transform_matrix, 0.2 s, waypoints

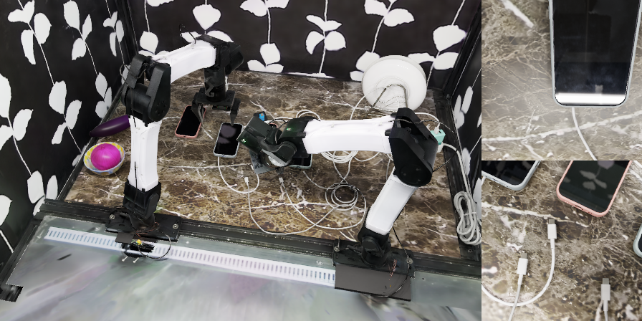R 168 -3 152, 60 23 -76, 44 -90 7, 33. L 315 164 135, -1 1 -100, 0 -100 -1, 90. Camera -642 -85 1025, 67 12 -74, 17 -98 -1
right matrix: 0.667 0.440 0.601 0.168 0.379 -0.895 0.234 -0.003 0.641 0.071 -0.764 0.152; gripper: 0.033
left matrix: 1.000 0.001 -0.008 0.315 0.001 -1.000 0.007 0.164 -0.008 -0.007 -1.000 0.135; gripper: 0.090

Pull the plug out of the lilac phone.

right matrix: 0.653 0.424 0.628 0.173 0.312 -0.906 0.286 0.011 0.690 0.009 -0.724 0.173; gripper: 0.034
left matrix: 1.000 0.005 0.000 0.314 0.005 -1.000 0.002 0.165 0.000 -0.002 -1.000 0.139; gripper: 0.091
